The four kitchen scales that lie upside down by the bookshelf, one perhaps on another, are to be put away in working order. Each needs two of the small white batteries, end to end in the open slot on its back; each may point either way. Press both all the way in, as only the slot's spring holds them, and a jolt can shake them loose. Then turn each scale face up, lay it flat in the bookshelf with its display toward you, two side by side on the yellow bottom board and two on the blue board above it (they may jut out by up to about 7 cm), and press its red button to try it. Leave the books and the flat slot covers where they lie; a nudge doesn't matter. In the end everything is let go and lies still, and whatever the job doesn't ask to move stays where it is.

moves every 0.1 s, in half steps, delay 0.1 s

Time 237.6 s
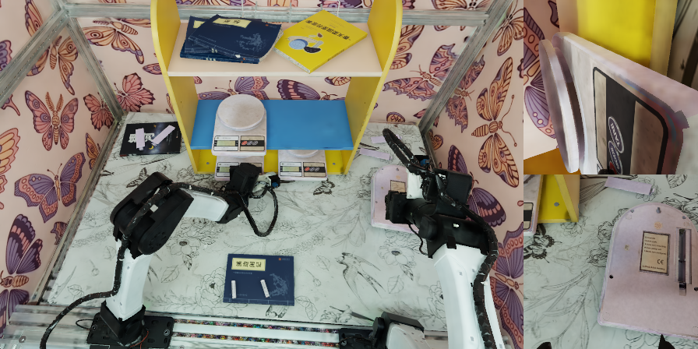C556 R578662343504572570600500494060 L481700395502545589501589455000

L493522490491500507500
L493522490493500506500
L493522490493500506500
L493520491493500506500
L493520491493500506500
L493520491493500504500
L493518491493500504500
L493518491493500504500
L495518491493500504500
L493518491493500504500
L493518491493500504500
L493518491493500504500
L495518491493500504500
L495518491493500504500
L495518491493500504500
L493518491493500504500
R493508490495506504476 L494516493495500504500
R484518482487510506476 L496512495495500504500
R457532466477512508486 L499506496495500504500
R435542454472512510500 L499498498
R412550439467510507500 L501486498497500503500
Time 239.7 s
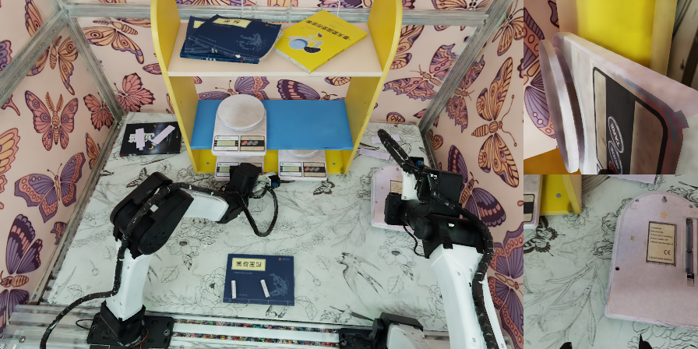C556 R572665340503576564600502494037 L481700395502546589501589454000

R403554427464510504500 L501474498
R396556419466506499500 L500458485500498500500
R402558417469506494500 L499446475
R408558418476504490500 L496436457503496497500
R414556422482502486500 L501426444506496492500
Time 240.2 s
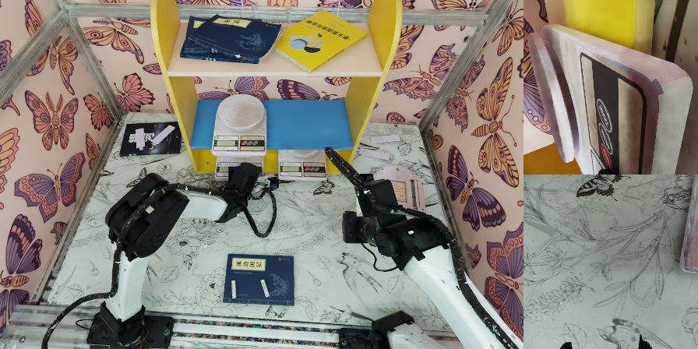C556 R545672328496586551600502504037 L479700391499551586496586449000

R416554424490500486500 L503420435508494485500
R419548427498498486500 L503416435509492479500
R417544426507498490500 L486414450506480463500
R415538426515498494500 L472402468508468446500
R411536425523498502500 L442400485500448427540
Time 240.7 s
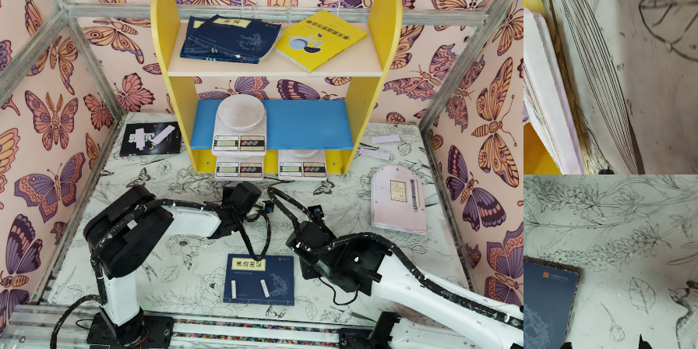C556 R522681310493588547598497520037 L472703371494564577495577436000

R404532425532498510500 L419408494493436417540
R409530428533496516500 L397400504488426406540
R417528432533496520500 L390392506488424399522
R441526454528498519500 L391376505494430398515
R458526468523498514500 L397364502499436401500
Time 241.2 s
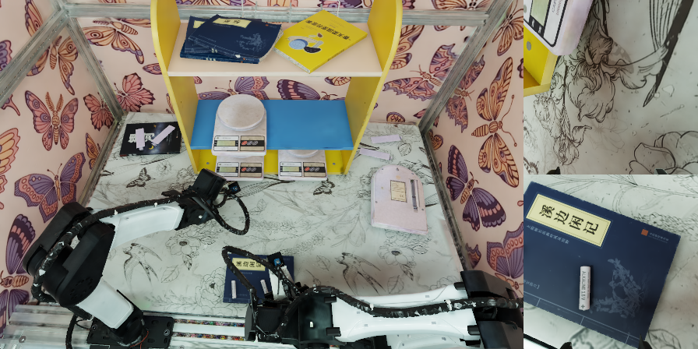C556 R502689291479580556594501534037 L445695365489581558554554435059

R482524495519502507500 L400360493507444407500
R496522509515502500500 L403358488515450411500
R509516516512504497500 L404354485525450418500
R516512518510504493500 L401350486535450426500
R517508516510504493500 L413354495542454441500
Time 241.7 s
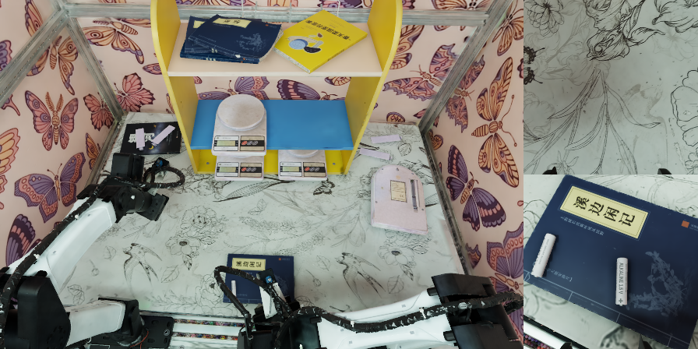C556 R497692289475577559594504535037 L416682354503587548594514469059

R519508515510504491500 L421356506548458455500
R520508513510502491500 L442364522551470475500
R520508513510502491500 L453370534553480489500
R520506513510502491500 L471382545551490498500
R520504513510504491500 L481390551549498505500
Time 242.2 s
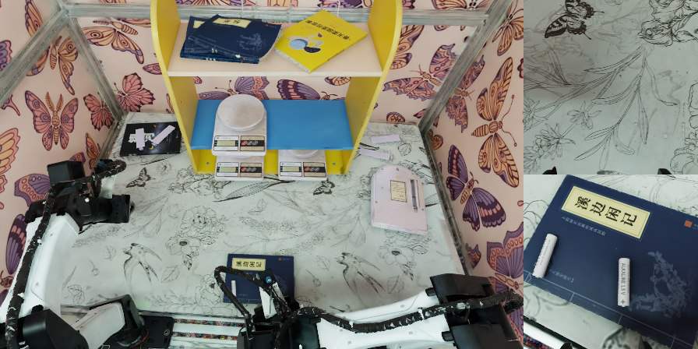C556 R498693290475576559594504534037 L403675347507585553600495496059

R518504512508502492500 L488394555548502507500
R515504508506502492500 L488394555546502510500
R512504505502502493500 L487394556546500510500
R507502502 L485394556547500512500
R504500501 L485404552544500510500
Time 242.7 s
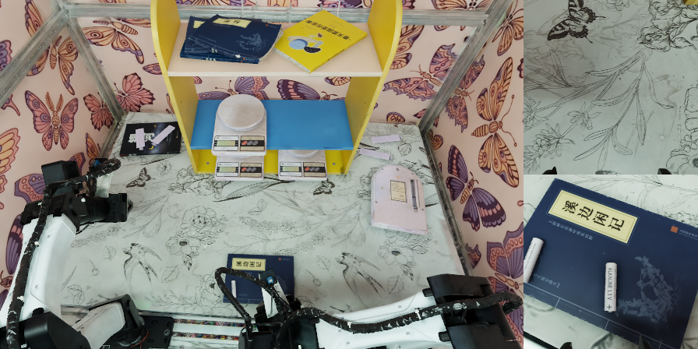C556 R500694291478575562594499534037 L403671348508582557600494495059

L488430545536500509500
L489456536525500508500
R496498501 L492474529516500506500
R496496499 L492482523512500505500
R496496499 L494486516509500504500
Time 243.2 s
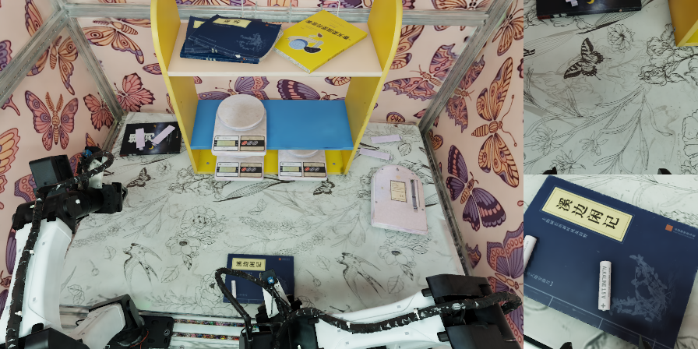C556 R500694291479575563594498533037 L402663353505574567600498495059

R496496499 L497494511
R496496499 L497498505
R496496499
R496498499 L500504500
R496496499 L501504498
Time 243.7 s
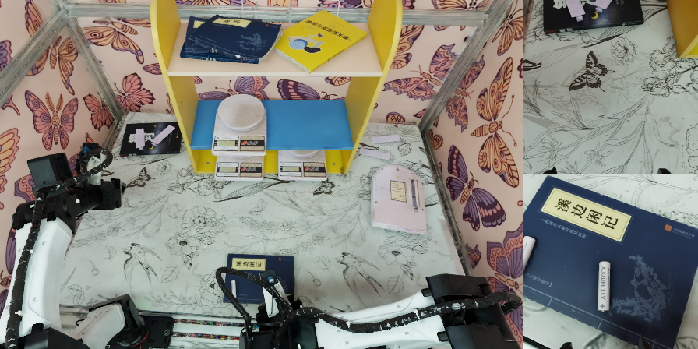C556 R500694291480575563594498533036 L402662354504572569600499495059

R496498499
R496498499
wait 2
R492500500501498504500
R488502503
R482508511502498506500
R480516518504498505500
R482526526505498503500
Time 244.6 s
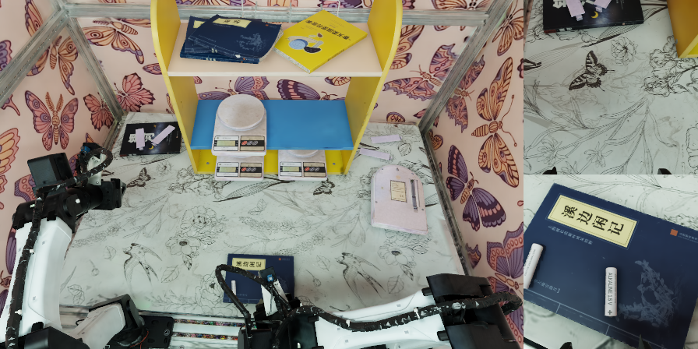C556 R498693293477574563595503532036 L402662354505572569600499495059

R485538529506498500500
R494546529506500498500
R495548528505500496500
R498546521505498496500
R500544516505498496500
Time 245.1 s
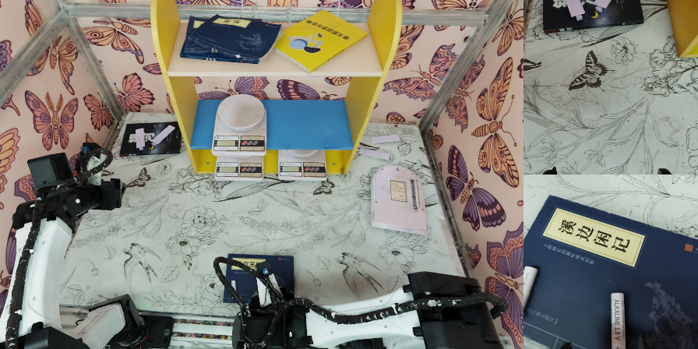C556 R495699298478573565595503530036 L402662354505572569600499495059

R505540511503496497500
R507536509503498495500
R510528507503498495500
R511526503502498493500
R513522503502498493500
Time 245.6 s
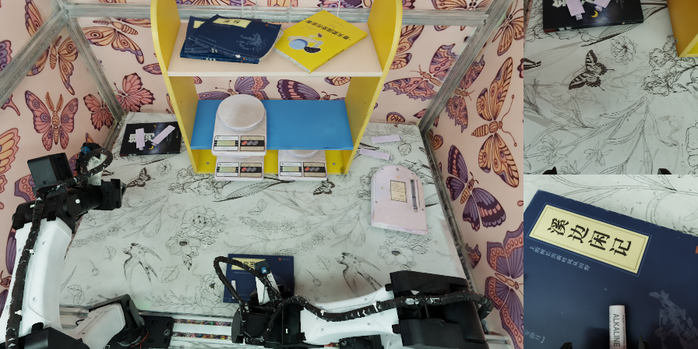C556 R495703300478572565595503530036 L402662354505572569600499495059

R513520501502498493500
R515518500502498493500
R515516502502498493500
R515516502502498493500
R515516500502498493500
